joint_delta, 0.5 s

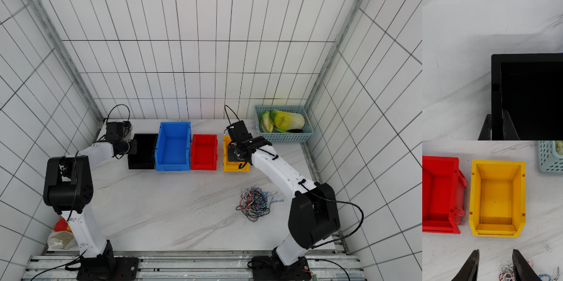R joints 24 93 78 -44 13 20, 388 -171 168, 53 -1 -85, 1 -100 1, 40. L joints 3 113 75 -13 3 2, 503 320 71, 62 -1 -78, -1 -100 1, 10. Camera -112 -56 878, 63 0 -78, 0 -100 0

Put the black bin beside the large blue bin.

R500500500500500500501 L499502494508494500490
